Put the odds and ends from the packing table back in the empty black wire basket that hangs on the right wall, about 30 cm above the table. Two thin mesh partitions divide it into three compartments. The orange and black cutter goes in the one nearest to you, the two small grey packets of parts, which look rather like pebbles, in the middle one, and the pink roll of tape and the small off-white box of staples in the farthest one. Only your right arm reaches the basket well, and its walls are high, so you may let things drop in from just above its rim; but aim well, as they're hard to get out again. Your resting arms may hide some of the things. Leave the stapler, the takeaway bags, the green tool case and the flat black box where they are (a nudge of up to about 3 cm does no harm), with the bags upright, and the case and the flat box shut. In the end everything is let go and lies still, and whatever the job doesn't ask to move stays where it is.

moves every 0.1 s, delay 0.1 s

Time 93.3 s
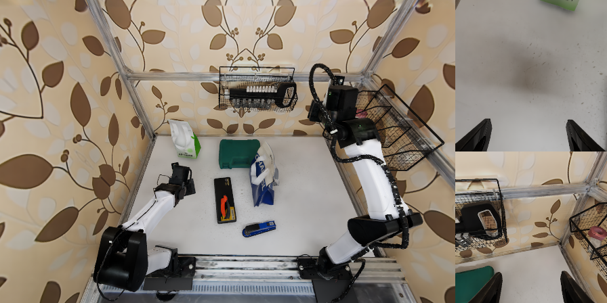C551 R583609389521538590598496479060 L441699358482580557596502528080

R435521454490495500500 L459485531518510502500
R436520455490495499500 L469486528517510502500
R436520456490495499500 L475489525515510502500
R437519459491496499500 L483492521512509502500
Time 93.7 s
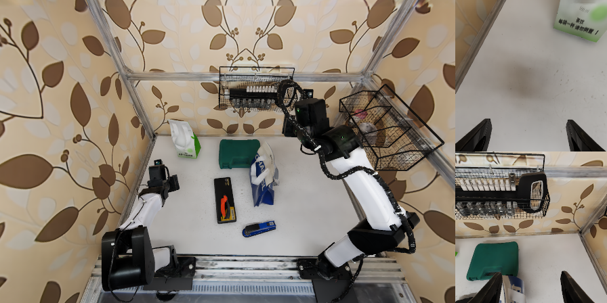C551 R557613375507545589600496494060 L426697364481572567596500527080

R436525462490496498500 L488493518510508501500
R436533463488496497500 L496493515508507501500
R436536463487496496500 L501494511507506501500
R439540463486497496500 L504494509506506500500
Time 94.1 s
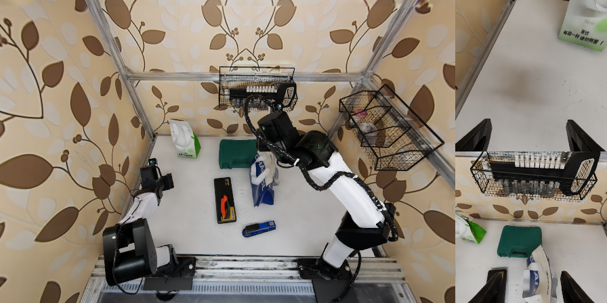C551 R531619363495554584600498507060 L422696367483569570597500524080

R441544463485497495500 L504495508505505500500
R447555465483497494500 L504496507505504500500
R451563467481497494500 L503496506504503500500
R461577471476498493500 L503498505503503500500
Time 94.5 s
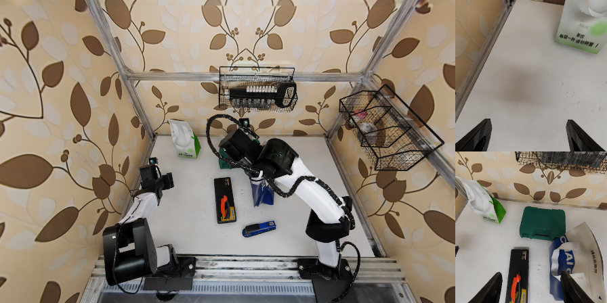C551 R509633353490565575599498514060 L422695368484567572598499522080

R466583474473499493500 L502499503
R478589480472500493507
R486593484471501493507
R491592488473501494505
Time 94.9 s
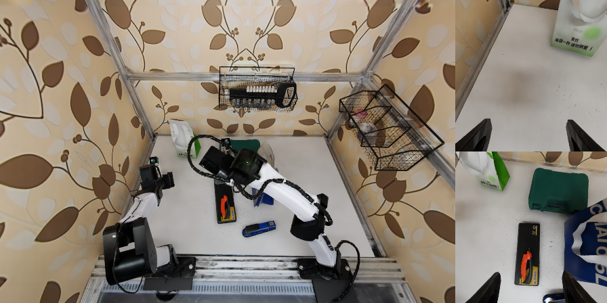C551 R501660347496584555598494517067 L423695369486566574598499519080

R491578494477503499500
R492570498481503500500
R491569498484502500500
R492569497486501498500
